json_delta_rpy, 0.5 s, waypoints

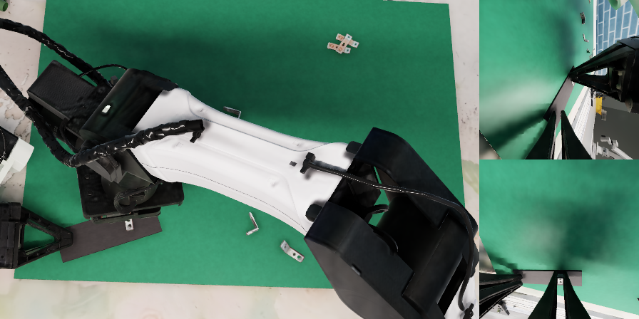R 229 56 23, -5 9 -99, 17 -98 -10, 8. L 194 131 19, 7 -85 -52, -17 -52 84, 7. Camera 1 -3 854, 32 -8 -94, -4 -100 7

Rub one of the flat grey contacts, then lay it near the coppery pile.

{"right": {"position": {"x": -20.7, "y": 61.5, "z": -0.1}, "rotation": {"roll": 0.9, "pitch": -0.7, "yaw": 0.5}, "grip": 0.00}, "left": {"position": {"x": -9.3, "y": 10.9, "z": -22.0}, "rotation": {"roll": 5.9, "pitch": 3.1, "yaw": 2.2}, "grip": 0.08}}
